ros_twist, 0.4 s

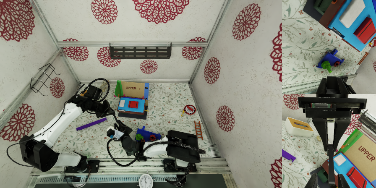R 196 78 206, 87 50 -1, 42 -70 58, 27. L 273 124 214, 21 -54 -82, 41 -71 57, 13. Camera -130 -64 879, 64 0 -77, -1 -100 0

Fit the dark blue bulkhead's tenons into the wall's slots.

right_twist: {linear: {x: 0.000, y: 0.000, z: 0.000}, angular: {x: 0.00, y: 0.00, z: 0.00}}
right_gripper: {position: 0.028}
left_twist: {linear: {x: 0.000, y: 0.000, z: 0.000}, angular: {x: 0.00, y: 0.00, z: 0.00}}
left_gripper: {position: 0.000}
